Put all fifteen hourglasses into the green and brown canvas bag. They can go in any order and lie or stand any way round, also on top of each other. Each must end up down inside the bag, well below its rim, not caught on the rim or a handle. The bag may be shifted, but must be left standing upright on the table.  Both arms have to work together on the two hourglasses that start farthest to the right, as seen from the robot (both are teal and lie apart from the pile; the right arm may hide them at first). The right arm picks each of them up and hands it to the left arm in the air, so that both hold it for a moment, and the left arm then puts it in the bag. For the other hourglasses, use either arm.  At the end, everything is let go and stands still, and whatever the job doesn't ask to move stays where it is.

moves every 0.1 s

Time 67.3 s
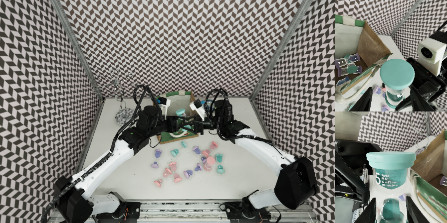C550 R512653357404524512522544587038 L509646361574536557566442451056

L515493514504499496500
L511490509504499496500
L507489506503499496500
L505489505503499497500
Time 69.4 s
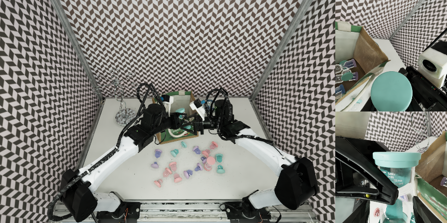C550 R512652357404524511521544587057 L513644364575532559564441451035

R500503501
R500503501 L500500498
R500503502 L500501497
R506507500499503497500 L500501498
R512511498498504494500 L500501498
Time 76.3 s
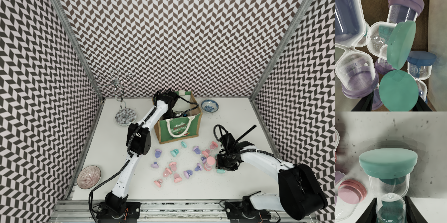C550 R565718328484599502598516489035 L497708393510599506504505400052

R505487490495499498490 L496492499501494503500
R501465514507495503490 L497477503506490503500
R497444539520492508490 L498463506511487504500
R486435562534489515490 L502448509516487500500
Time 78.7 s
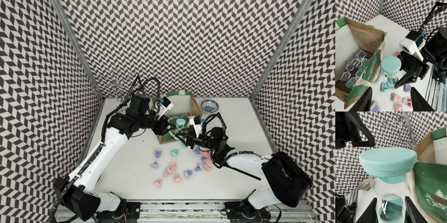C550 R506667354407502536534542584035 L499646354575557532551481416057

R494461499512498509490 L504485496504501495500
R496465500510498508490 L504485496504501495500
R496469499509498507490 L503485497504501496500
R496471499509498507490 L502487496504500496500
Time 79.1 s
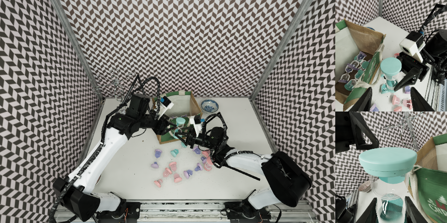C550 R505665354407499536532540586035 L500645354577555533550481416057

R497471499509499507490 L501490497503500497500
R497475499508499506490 L500494498
R498483498505499504490
R499491499 L500503501
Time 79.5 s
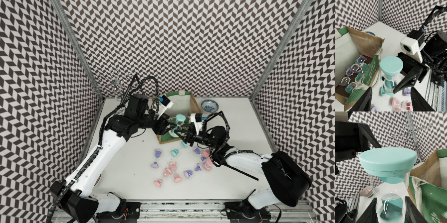C550 R504658354406492534529536589035 L500642353578552534549482415057

R500497499 L500503501
L500503501
L500503501
L500503501
L500503501
L500502501
L500502501
L500502501
L500502501
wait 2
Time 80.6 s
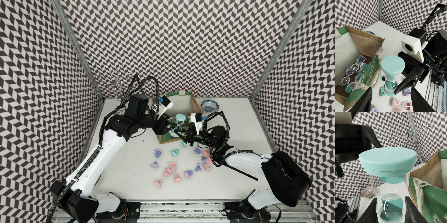C550 R504658354406491534529536589035 L500642353578552534549481415057

hold
hold
hold
hold
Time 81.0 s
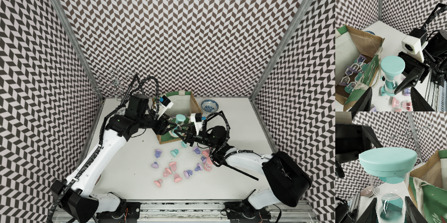C550 R504658354406491534529536589035 L500642354578552534549481415057

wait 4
L503500503501499500500
R500500500 L507501507502499499500
L516506510
L523511513
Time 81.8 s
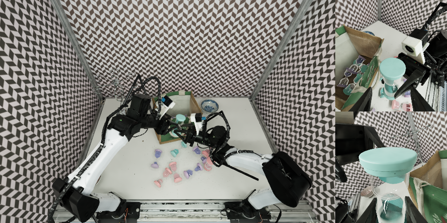C550 R504658354406491534529536589035 L503644354579552533549481415057

L524514513502499500500
L522513513
L515507511502498500500
L510503509503498500500
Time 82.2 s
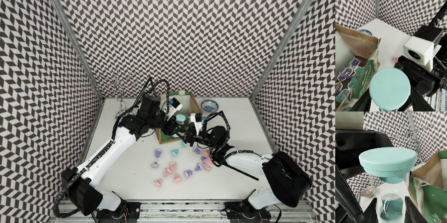C550 R504658354406491534529536589035 L509649356578554532548481414057

L505499507503498499500
L502497506503498499500
L502497505502498499500
L501498504
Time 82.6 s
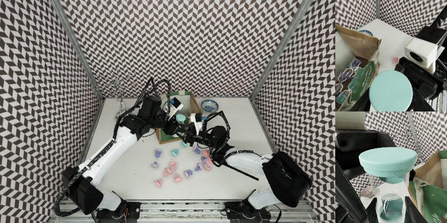C550 R504658354406491534529536589035 L510649357578554532548481415057

L501498504
L501497503
L501498503502499499461
L501498502501500500461
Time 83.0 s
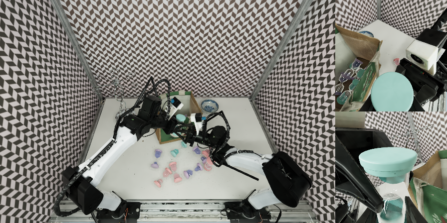C550 R504658354406491534529536589035 L510649357578553534549482415037

L501499501501500500480
L501499501500500500484
L501499501500500500484
L501499501500500500484
L501499501
L501500501
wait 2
R500500500501500500524
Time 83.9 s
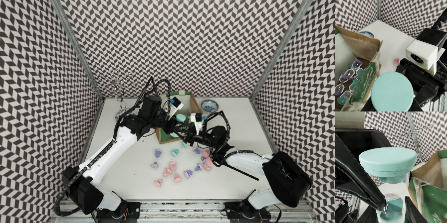C550 R504658354406491534529537588038 L510649358578553534549482415035

R500500500501500500524
R499500500501500500518
L498494498
L498492497
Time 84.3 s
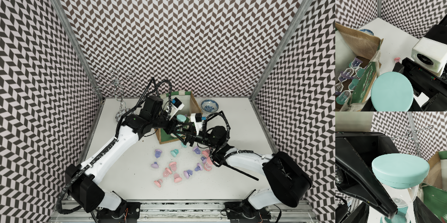C550 R504657354406491534529535589058 L511651358577555533550482415035

L498492497
R506508499502503495500 L498492497
R511515497504507490500 L498492497
R523526485504510483500 L498493498
R533536475501511477500 L499495498
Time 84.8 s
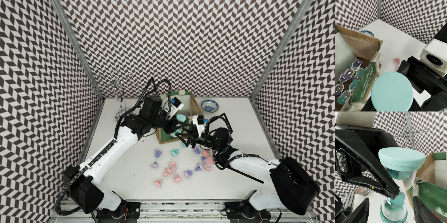C550 R508658351408495539536527589058 L510649358577553534549482415035

R537544473496511474500 L494498503507498506490
R538550478492511473500 L489501508512496512490
R537560483486511472500 L481497513522495523490
R538569484482511471500 L475493515529495532490
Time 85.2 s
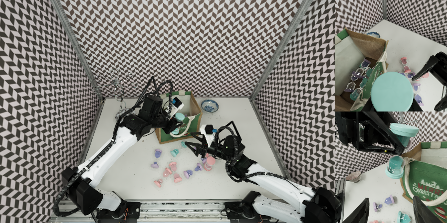C550 R518661343412509547548519586058 L508648359572556541553494415035

R540570483479511470500 L471492519531497541490
R543569482479512470500 L467496521529499547490
R547568479478512468500 L466506533521501551490
R551568478478512467500 L468522543511502555490
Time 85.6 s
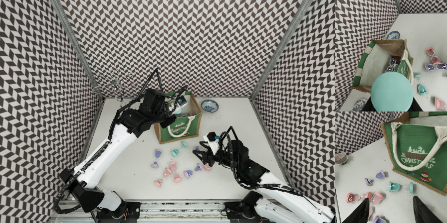C550 R531676337425539554563516576058 L502637366550560562546543422035

R555565476478512466500 L472534551503502553490
R557559475479512465500 L472539551497502550490
R553548476482510468500 L472535544496502540490
R548539478484508472500 L476528537496502532490
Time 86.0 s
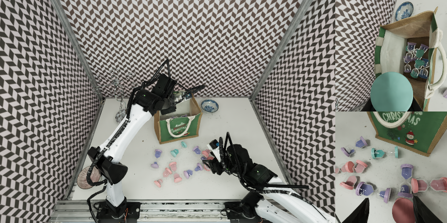C550 R545690331447567552574507567058 L498641384525572565524561424035

R537529482488506479500 L481524523496502524490
R527520487491504485500 L487520517496501517490
R516511491494502491500 L490521508495500513490
R510505495496502494500 L492521505495499510490
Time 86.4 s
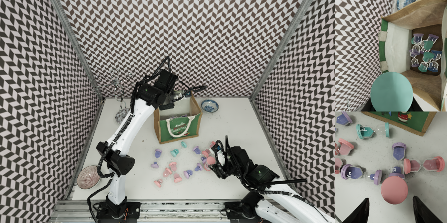C550 R552695327458577549577501564058 L495641388518573566516564425035

R506502497497501497500 L493522503495499508490
R504501498497501498500 L494521504495499507490
R504501498497501498500 L495521504495499507490
R503500498497501499500 L495521504495499507490
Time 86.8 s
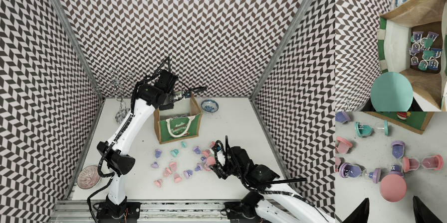C550 R553695327460578548577500564058 L495643388515575565514563424035

R503500498 L496518504496499506490
R502501498 L496512503498499504490
R501502498 L497505501
L498501500
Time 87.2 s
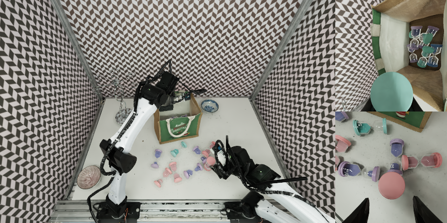C550 R554695327461579548577500563058 L494647389511577562512561422035

hold
L500498499
L501498499
L501497499
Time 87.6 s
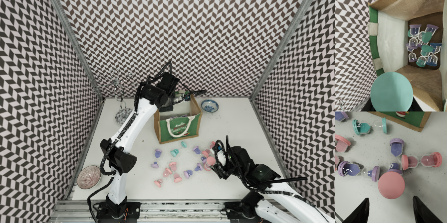C550 R554695327461579548577500563058 L494648389510578562511561421035

L501494500
L501494500
L501494499
L500495499
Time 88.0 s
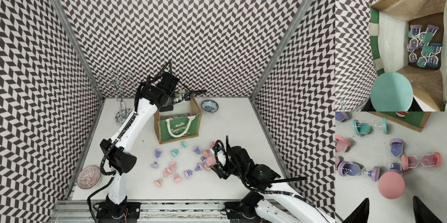C550 R554695327461579548577500563058 L494648389511578562511561422035

L500495499
L500496498
L500496499
L500498499
